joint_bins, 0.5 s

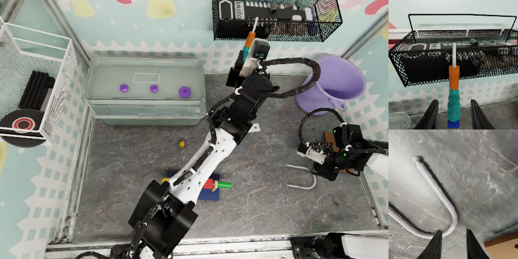R joints -8 93 56 -53 -1 -58, 266 -345 41, 1 -1 -100, 76 -65 1, 28. L joints -39 116 100 18 -27 1, 528 -18 346, 98 -20 3, -20 -98 1, 36. Camera 127 179 750, 40 -8 -91, -4 -100 7

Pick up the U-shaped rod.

129 133 122 139 128 129 76 128 128 128 128 128 128 100
